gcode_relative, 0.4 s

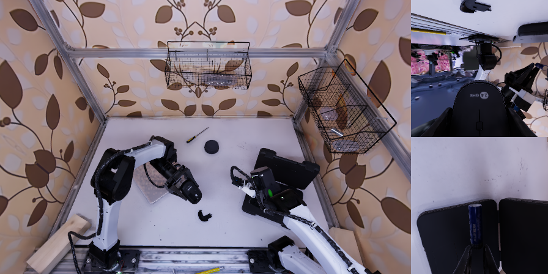R 227 -248 130, 57 -1 -82, 74 -42 52, 11. L 214 15 146, -60 -75 -26, 78 -63 2, 58. Camera -127 -54 893, 63 1 -77, 0 -100 -1

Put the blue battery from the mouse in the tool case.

T1 G91 G1 X1.1 Y-45.5 Z-10.9 A-3.2 B-4.4 C0.5 S9.2
T2 G91 G1 X0.0 Y0.0 Z-0.6 A0.0 B0.0 C0.0 S16.4
